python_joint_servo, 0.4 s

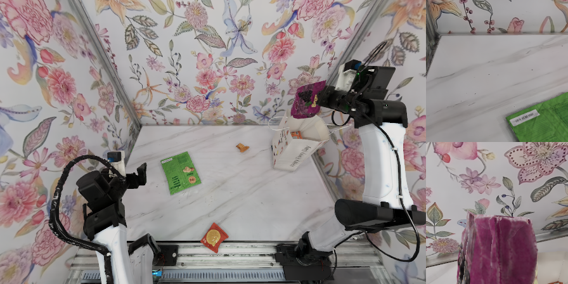R joints -7 98 127 -54 -3 10, 455 -348 452, 91 -4 -41, -13 -97 -19, 10. L joints 32 40 40 -23 30 13, 267 375 259, 94 0 -34, 0 -100 0, 94. Camera -61 59 799, 64 0 -77, 0 -100 0
right.servo_j([-0.114, 1.704, 2.222, -0.941, -0.061, 0.169])
right.gripper.move(0.010)
left.servo_j([0.557, 0.705, 0.697, -0.404, 0.516, 0.220])
left.gripper.move(0.094)

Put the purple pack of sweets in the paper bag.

right.servo_j([-0.141, 1.791, 2.326, -0.957, -0.013, 0.162])
right.gripper.move(0.006)
